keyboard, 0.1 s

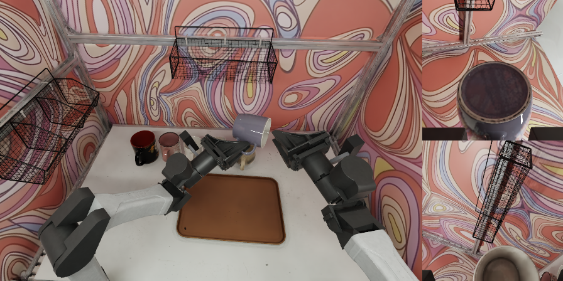R 168 418 407, -35 -15 92, 26 93 25, 40. L 93 456 412, 77 -35 54, -24 -93 -28, 12. Camera 790, 0 72 69, 100 1 0

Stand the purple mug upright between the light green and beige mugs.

R> a4 w3 L> x12
